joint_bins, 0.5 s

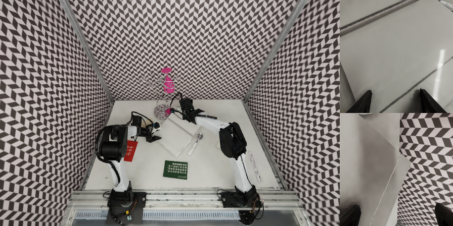R joints 32 128 104 -15 29 -71, 551 -48 125, 82 -5 -57, 57 3 82, 92. L joints -3 114 60 -10 51 63, 392 155 27, 23 -78 -57, -97 -24 -6, 64. Camera -108 61 881, 63 1 -78, 0 -100 -1

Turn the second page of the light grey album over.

126 135 130 128 125 130 255 128 128 128 128 128 128 179
